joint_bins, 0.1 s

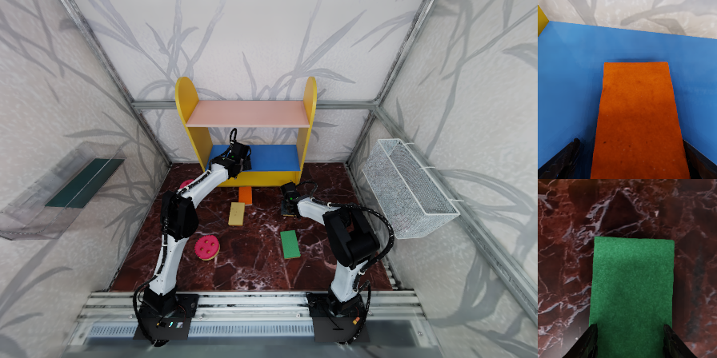R joints 23 108 62 -19 11 23, 399 -169 25, 47 -1 -88, -4 -100 -1, 54. L joints -26 136 126 -36 -28 -26, 588 104 158, 75 16 -64, 20 -98 -1, 87. Camera -50 -59 799, 64 0 -77, 0 -100 0

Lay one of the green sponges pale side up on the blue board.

128 124 124 157 107 105 101 127 116 116 121 147 117 232
